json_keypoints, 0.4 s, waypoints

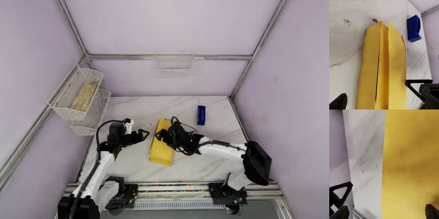R 254 63 146, 44 62 -65, -11 -68 -72, 92. L 264 182 166, 54 -63 -56, -10 -71 70, 92. Camera -122 60 885, 63 -1 -78, -1 -100 1
{"right": {"points": [201.1, -11.1, 223.9, 260.2, 101.2, 186.2, 247.4, 24.8, 105.2]}, "left": {"points": [199.6, 257.7, 233.6, 258.5, 142.4, 205.5, 270.1, 222.2, 127.2]}}

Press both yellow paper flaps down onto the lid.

{"right": {"points": [198.9, -16.0, 198.3, 259.6, 95.3, 160.0, 246.3, 18.3, 79.5]}, "left": {"points": [199.6, 257.7, 233.6, 258.6, 142.4, 205.4, 270.2, 222.2, 127.2]}}
